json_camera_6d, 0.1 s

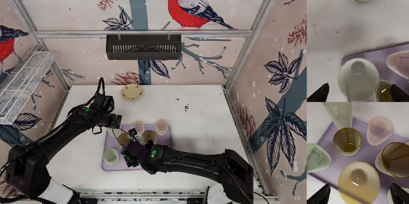R -73 225 782, -29 5 96, 88 -37 28, 88. L -219 98 865, 9 18 98, 99 13 -11, 90. Camera 881, 0 -64 -77
{"right": {"position": [-0.073, 0.225, 0.782], "rotation": [-0.367, -0.928, -0.065, 0.884, -0.370, 0.285], "gripper": 0.088}, "left": {"position": [-0.219, 0.098, 0.865], "rotation": [0.144, -0.975, 0.169, 0.986, 0.126, -0.109], "gripper": 0.090}}

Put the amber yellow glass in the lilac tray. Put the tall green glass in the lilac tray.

{"right": {"position": [-0.064, 0.228, 0.741], "rotation": [-0.450, -0.889, -0.082, 0.821, -0.448, 0.354], "gripper": 0.091}, "left": {"position": [-0.224, 0.108, 0.830], "rotation": [0.143, -0.973, 0.180, 0.987, 0.126, -0.104], "gripper": 0.091}}
